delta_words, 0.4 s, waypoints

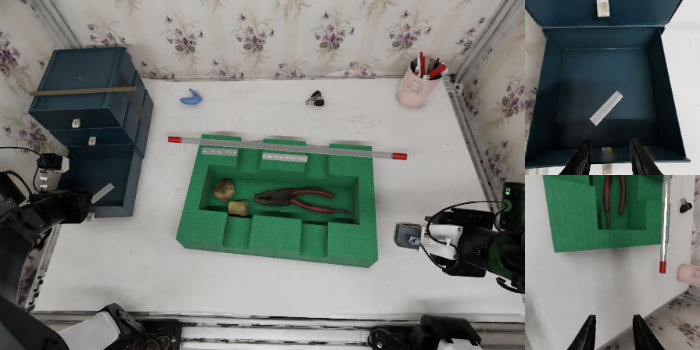R 277 545 172, -19 84 51, 14 -49 86, 32. L -451 644 297, 0 74 67, 100 0 -1, 32. Camera 748, -4 88 47, 100 4 0

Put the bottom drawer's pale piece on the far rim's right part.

R right 0 tipaway 0 open 1 L left 2 down 9 away 18 tipnear 15 ccw 2 open 1
